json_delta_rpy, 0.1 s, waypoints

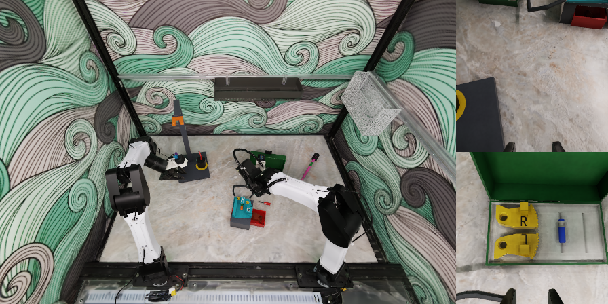R 362 -87 104, 60 -17 -78, -20 -98 6, 26. L 370 258 127, -2 -74 -67, -100 4 -1, 29. Camera -123 49 879, 64 1 -77, 0 -100 0

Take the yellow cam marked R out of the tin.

{"right": {"position": {"x": 40.6, "y": -0.4, "z": -3.2}, "rotation": {"roll": 3.3, "pitch": -1.5, "yaw": 3.9}, "grip": 0.28}, "left": {"position": {"x": 0.0, "y": 0.8, "z": 0.3}, "rotation": {"roll": 0.1, "pitch": 0.1, "yaw": 0.3}, "grip": 0.32}}
